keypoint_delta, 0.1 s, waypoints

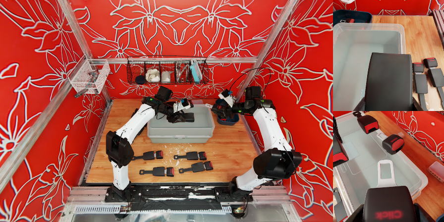R 293 584 509, -69 57 45, 56 2 83, 54. L 94 615 473, 80 60 4, 4 1 -100, 48. Camera 887, 0 76 65, 100 0 0

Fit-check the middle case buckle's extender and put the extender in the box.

R540500497555500587525500505 L519508493502494557502494471
